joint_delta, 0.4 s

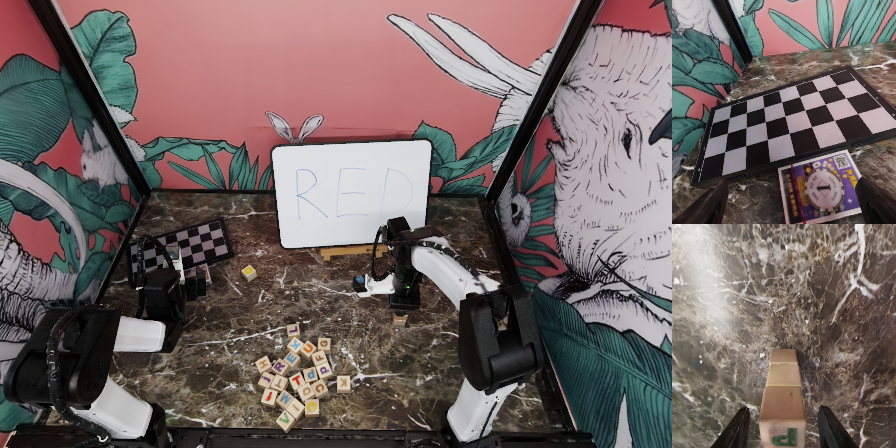R joints 18 100 75 -64 0 -69, 298 -212 93, -1 -1 -100, 100 -7 -1, 45. L joints 0 92 22 45 -20 7, 380 351 85, 87 31 -40, 23 -95 -23, 93. Camera -120 -50 893, 64 -1 -77, 1 -100 2

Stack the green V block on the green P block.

R527448558414499505501
